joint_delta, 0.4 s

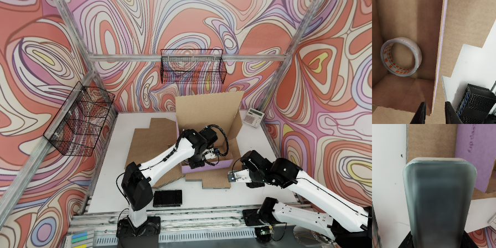R joints 44 53 55 -74 14 -52, 155 -212 178, 37 3 -93, 93 7 37, 48. L joints -53 104 100 -79 -6 29, 233 26 185, 16 -3 -99, -98 -15 -15, 21. Camera -104 102 887, 64 -6 -77, -7 -100 1

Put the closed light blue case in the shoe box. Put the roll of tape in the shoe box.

R509545520546506513457 L456301293518511341524
